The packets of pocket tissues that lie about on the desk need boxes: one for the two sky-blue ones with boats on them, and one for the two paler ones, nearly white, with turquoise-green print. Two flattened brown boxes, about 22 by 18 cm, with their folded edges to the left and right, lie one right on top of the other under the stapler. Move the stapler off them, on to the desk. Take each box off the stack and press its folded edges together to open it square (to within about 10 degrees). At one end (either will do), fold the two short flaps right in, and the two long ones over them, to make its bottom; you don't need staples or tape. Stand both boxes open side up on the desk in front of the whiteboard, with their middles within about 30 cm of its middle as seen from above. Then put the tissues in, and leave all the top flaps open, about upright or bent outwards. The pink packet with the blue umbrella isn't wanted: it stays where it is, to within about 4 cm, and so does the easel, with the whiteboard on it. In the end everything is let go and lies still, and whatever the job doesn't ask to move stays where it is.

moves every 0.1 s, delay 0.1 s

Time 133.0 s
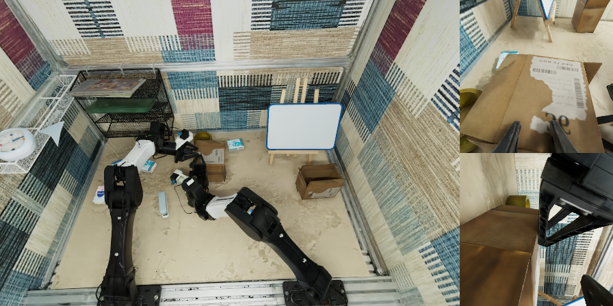C552 R465705398502510599501401510093 L459703411590540515516501401029

R498482481 L499504499
R497475480 L500504499
R498469482 L499504499
R500467485 L499504499
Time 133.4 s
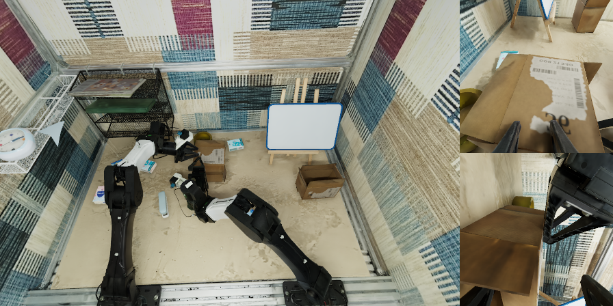C552 R464705395501512599498401512093 L459703411590540515516501401029

R502468488 L497504499
R503465490 L494504499
R503461493502501503500 L492504499
R503457495503501504500 L490504499
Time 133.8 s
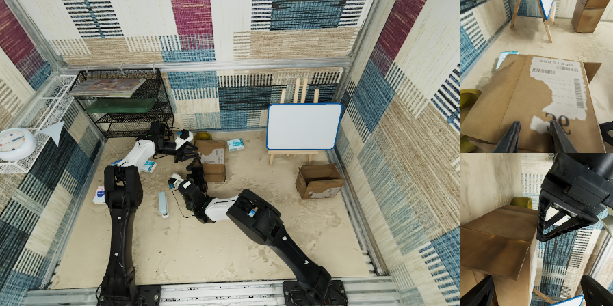C552 R463703393500514599495401514093 L459703411591539515516501401029

R504459497503502505500 L488504499
R504460498504502506500 L487503499
R503474499506502507500 L489503499498499502500
R503489500507502507500 L490503498497499502500
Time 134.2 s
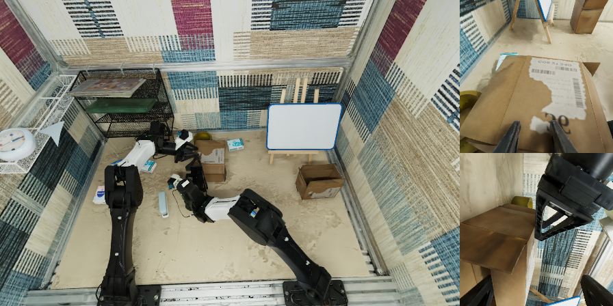C552 R463701392500515599493401515093 L459703411591538514515502401029

R503501502508502506500 L490503498497498502500
R504515504507502504500 L490503498497498502500
R504520502504501501500 L490503498498498502500
R503517507503501499495 L490503499498498502500
